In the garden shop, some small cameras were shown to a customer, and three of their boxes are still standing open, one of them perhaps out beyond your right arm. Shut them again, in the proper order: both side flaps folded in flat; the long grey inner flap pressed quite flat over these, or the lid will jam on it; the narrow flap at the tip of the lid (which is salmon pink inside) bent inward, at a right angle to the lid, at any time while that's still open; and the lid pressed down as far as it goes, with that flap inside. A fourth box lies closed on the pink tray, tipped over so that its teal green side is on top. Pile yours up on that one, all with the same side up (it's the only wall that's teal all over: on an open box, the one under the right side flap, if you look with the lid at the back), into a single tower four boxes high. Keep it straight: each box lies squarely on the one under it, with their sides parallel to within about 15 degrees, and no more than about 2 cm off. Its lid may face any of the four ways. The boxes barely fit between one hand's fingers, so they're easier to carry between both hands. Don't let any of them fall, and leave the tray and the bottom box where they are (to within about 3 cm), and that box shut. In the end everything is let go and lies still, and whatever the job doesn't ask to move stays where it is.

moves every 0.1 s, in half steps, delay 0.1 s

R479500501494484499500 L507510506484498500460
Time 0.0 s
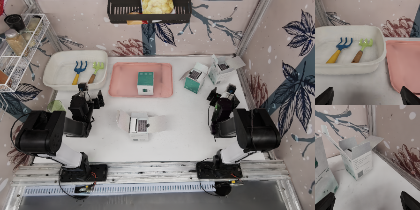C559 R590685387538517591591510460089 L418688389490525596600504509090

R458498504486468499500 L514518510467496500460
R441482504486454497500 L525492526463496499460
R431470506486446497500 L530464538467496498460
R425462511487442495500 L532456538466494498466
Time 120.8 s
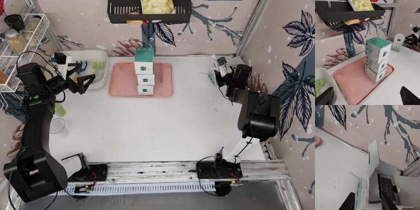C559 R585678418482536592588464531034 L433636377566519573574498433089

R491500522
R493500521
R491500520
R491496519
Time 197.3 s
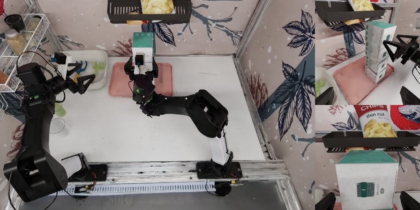C559 R486640400502485599600502498088 L433636377566519573574498433089

R507490461
R506494468
R503496470
R500498473497500495500
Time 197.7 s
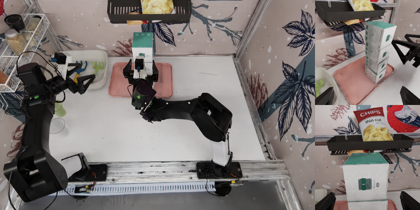C559 R487637393503484599600504497088 L433636377566519573574498433089

R501500480
R500502482
R498506483497498495500
R496506483498498493500
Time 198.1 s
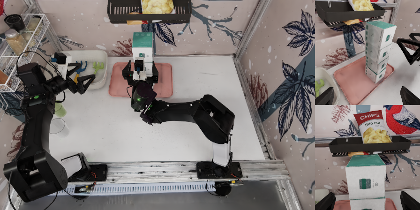C559 R487635389503484599600504497088 L433636377566519573574498433089

R498504483498498493500
R498506489
R499508494
R499512498
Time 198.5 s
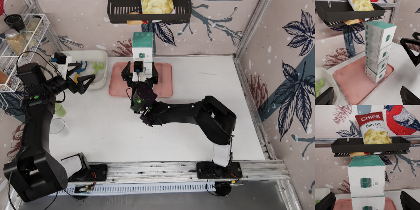C559 R487634387503484599600504498088 L433636377566519573574498433089

R499514498
R498514500
R498514500
R496510499
R496508499
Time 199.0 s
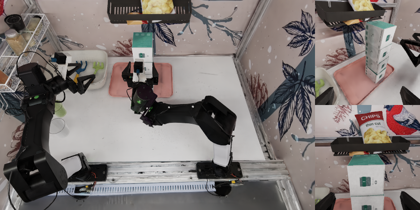C559 R487634387503485599600503498088 L433636377566519573574498433089

R496506499
R498504500
hold
hold
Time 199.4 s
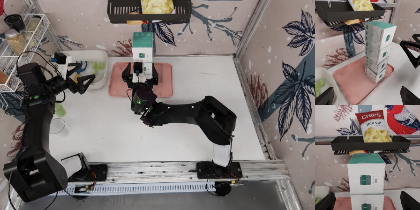C559 R487635387502485599600502498088 L433636377566519573574498433089

hold
hold
hold
hold
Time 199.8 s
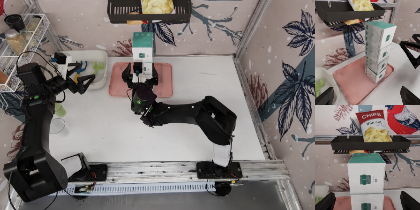C559 R487635387502486599600501498088 L433636377566519573574498433089

hold
hold
hold
hold
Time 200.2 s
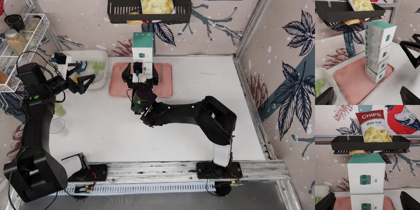C559 R487635387502486599600501498088 L433636377566519573574498433089

hold
hold
hold
hold
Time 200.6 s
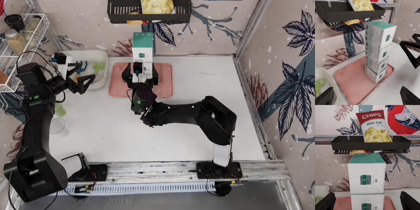C559 R486635387502485599600501498088 L433636377566519573574498433089

hold
hold
hold
hold
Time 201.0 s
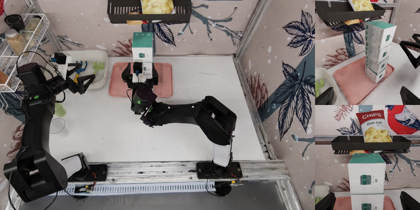C559 R486635387502485599600501498088 L433636377566519573574498433089

done
